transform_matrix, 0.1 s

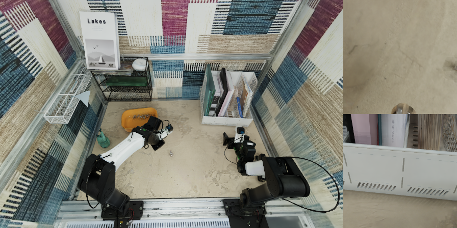R 368 -316 98, 97 -2 -26, -1 -100 4, 89. L 322 125 107, 34 -26 -90, -82 -55 -15, 5. Camera -104 64 904, 62 -1 -79, -2 -100 0
right matrix: 0.258 -0.006 0.966 0.368 0.035 -0.999 -0.016 -0.316 0.965 0.038 -0.258 0.098; gripper: 0.089
left matrix: 0.455 -0.824 0.337 0.322 -0.794 -0.547 -0.264 0.125 0.402 -0.148 -0.903 0.107; gripper: 0.005

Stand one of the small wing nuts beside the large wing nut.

right matrix: 0.258 -0.006 0.966 0.368 0.035 -0.999 -0.016 -0.316 0.966 0.038 -0.257 0.098
left matrix: 0.518 -0.787 0.335 0.295 -0.749 -0.606 -0.268 0.120 0.414 -0.112 -0.903 0.106; gripper: 0.000
